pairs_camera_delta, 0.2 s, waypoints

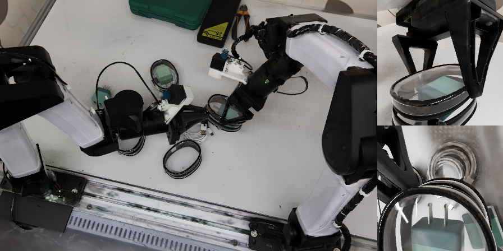R 98 -33 676, -55 55 63, 39 -50 78, 76. L 31 -27 671, 95 -17 25, 27 86 -44, 10. Camera 698, 0 -43 -90

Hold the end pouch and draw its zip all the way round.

R: position x=-8 y=-12 z=-1 rotation rx=-4.1 ry=+6.4 rz=+13.6 grip=-10 | L: position x=-2 y=-6 z=-4 rotation rx=+1.4 ry=-2.0 rz=-6.1 grip=-5
